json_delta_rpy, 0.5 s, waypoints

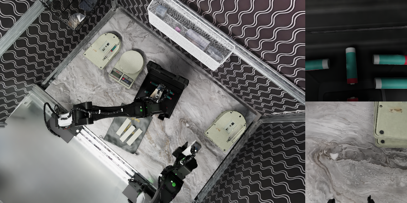R 344 -315 152, 71 0 -71, 1 -100 0, 30. L 464 -19 61, 68 9 -72, 14 -99 1, 28. Camera 309 -103 1096, 10 8 -99, 64 -77 0

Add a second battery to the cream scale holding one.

{"right": {"position": {"x": 0.0, "y": 0.0, "z": 0.1}, "grip": 0.31}, "left": {"position": {"x": 3.6, "y": 1.7, "z": -2.9}, "rotation": {"roll": 1.0, "pitch": -1.2, "yaw": 1.1}, "grip": 0.31}}
